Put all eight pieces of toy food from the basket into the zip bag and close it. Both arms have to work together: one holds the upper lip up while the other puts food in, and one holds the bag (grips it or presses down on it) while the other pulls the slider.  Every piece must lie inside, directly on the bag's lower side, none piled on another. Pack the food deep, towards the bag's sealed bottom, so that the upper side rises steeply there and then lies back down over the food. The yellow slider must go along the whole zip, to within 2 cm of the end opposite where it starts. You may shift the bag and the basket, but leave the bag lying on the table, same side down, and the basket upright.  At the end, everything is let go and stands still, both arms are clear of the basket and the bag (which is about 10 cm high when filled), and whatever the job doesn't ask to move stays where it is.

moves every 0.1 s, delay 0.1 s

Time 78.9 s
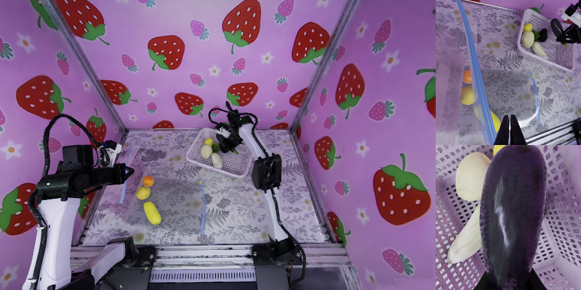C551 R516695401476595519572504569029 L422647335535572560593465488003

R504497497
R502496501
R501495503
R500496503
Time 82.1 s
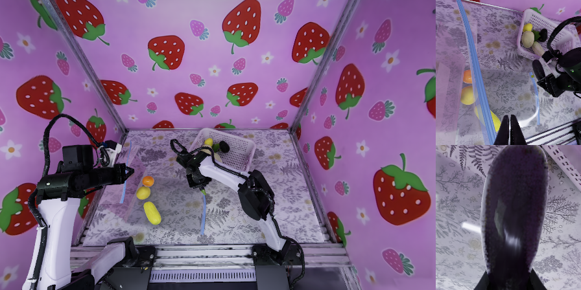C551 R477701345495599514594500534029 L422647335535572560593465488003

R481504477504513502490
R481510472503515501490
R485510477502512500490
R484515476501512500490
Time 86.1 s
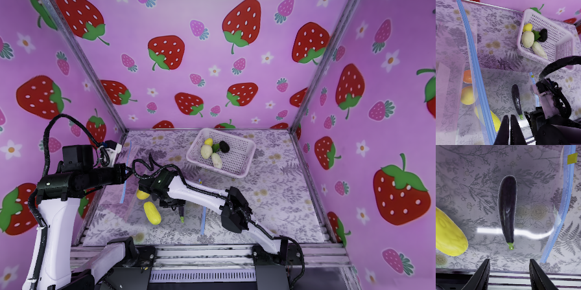C551 R457693324500599517600498508045 L422647335535572560593465488003

R499496500
hold
R499503500
R499503500
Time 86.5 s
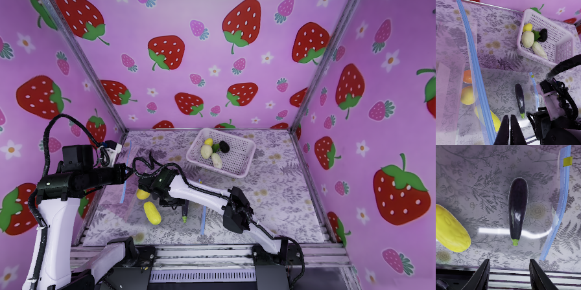C551 R457691324500598517600499508045 L422647335535572560593465488003

R499503500
R499503500
R499503500
R499503500
R500503500
R500503501
R501503504
R504503515500499500500
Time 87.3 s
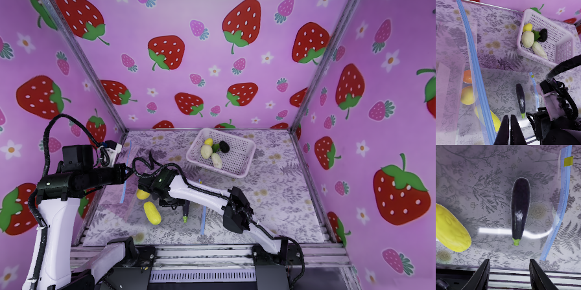C551 R457691323499598517600499508045 L422647335535572560593465488003

R510503531500497501500
R517502548500495501500
R526502565501494502500
R533499574502492503500
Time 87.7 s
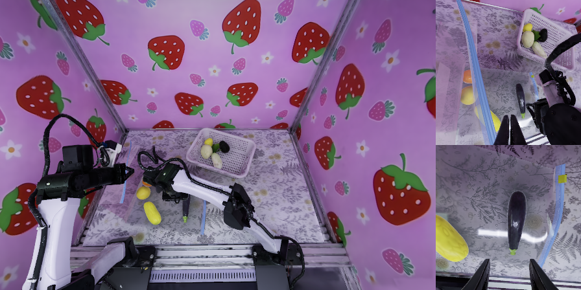C551 R461692336499598519600500509045 L422647335535572560593465488003

R538497576503489504500
R542493577505486505500
R547490575506484505500
R550489572507484504500
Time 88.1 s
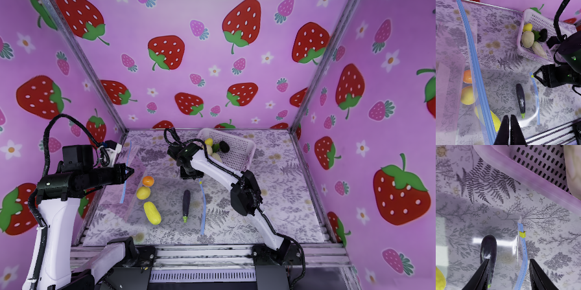C551 R477693362497597522599500513045 L422647335535572560593465488003

R551489566508484503500
R548491556508484502500
R543491545508485502500
R533491534507487502500
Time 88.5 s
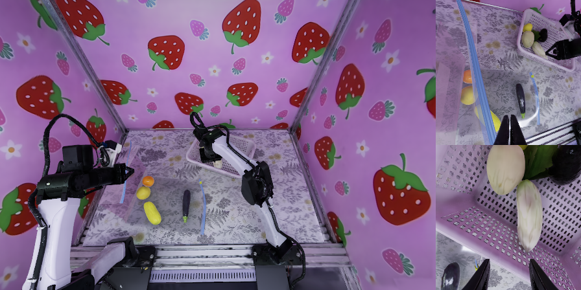C551 R497692383496596528598498521045 L422647335535572560593465488003

R519490523506489503500
R505491512504491504500
R496493504503493504500
R494494501502495504500
